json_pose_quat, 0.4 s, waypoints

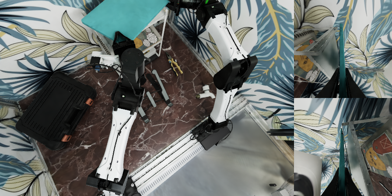R 585 -324 386, 70 71 -7, -14 4 -99, 13. L 497 -83 407, 97 -22 -8, 7 -4 100, 13. Camera 177 24 814, 20 -16 -97, -56 -83 2
{"right": {"position": [0.585, -0.324, 0.386], "rotation": [0.645, -0.659, 0.320, -0.220], "gripper": 0.013}, "left": {"position": [0.497, -0.083, 0.407], "rotation": [0.525, 0.577, 0.454, 0.429], "gripper": 0.013}}

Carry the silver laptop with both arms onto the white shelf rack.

{"right": {"position": [0.606, -0.319, 0.412], "rotation": [0.652, -0.638, 0.288, -0.292], "gripper": 0.007}, "left": {"position": [0.517, -0.079, 0.407], "rotation": [0.545, 0.547, 0.440, 0.460], "gripper": 0.008}}
